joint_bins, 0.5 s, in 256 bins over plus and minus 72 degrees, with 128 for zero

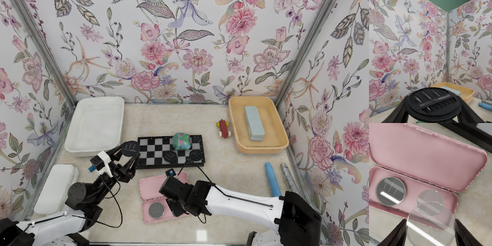R joints 64 82 54 -40 15 29, 173 -42 93, 38 20 -90, 52 -85 3, 62. L joints -29 65 10 80 11 -6, 260 122 288, 69 -60 40, -66 -75 1, 60. Camera -128 -48 898, 64 -1 -77, 0 -100 1

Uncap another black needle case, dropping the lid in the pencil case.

130 138 116 149 130 131 132 128 128 128 128 128 128 144
